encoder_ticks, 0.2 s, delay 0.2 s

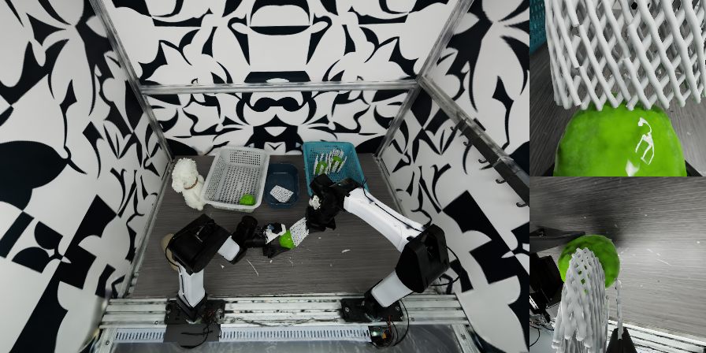R joints 30 92 78 -70 -20 37, 235 -101 147, -9 34 -94, -11 -94 -33, 2. L joints -36 108 29 55 42 16, 236 -18 51, 13 -94 -33, -99 -14 2, 67. Camera -127 63 907, 63 0 -78, -1 -100 0
2391,3093,2930,1247,1822,2469,2,1634,3276,2377,2676,2525,2231,67

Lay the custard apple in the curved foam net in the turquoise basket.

2397,3120,2955,1218,1812,2629,0,1635,3277,2377,2689,2528,2231,59
